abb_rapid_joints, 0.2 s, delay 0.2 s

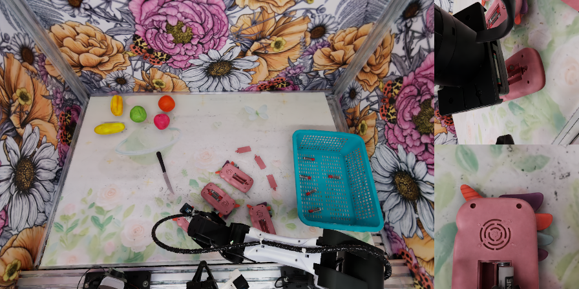R joints 70 98 49 -8 10 15, 165 55 39, 36 45 -82, 79 -62 1, 9. L joints -110 112 69 -83 -53 -57, 43 37 100, 87 6 -49, -46 -28 -84, 0. Camera 31 6 843, 48 -2 -88, -3 -100 1
T_ROB_R: MoveAbsJ [70.1,97.5,49.0,-7.8,10.5,14.6], vmax, fine, tool0;
T_ROB_R: g_MoveTo 9.2;
T_ROB_L: MoveAbsJ [-110.0,111.6,68.8,-83.2,-52.6,-56.8], vmax, fine, tool0;
T_ROB_L: g_MoveTo 0.0;

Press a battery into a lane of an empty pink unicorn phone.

T_ROB_R: MoveAbsJ [70.6,97.4,48.9,-7.8,10.8,15.1], vmax, fine, tool0;
T_ROB_R: g_MoveTo 0.0;
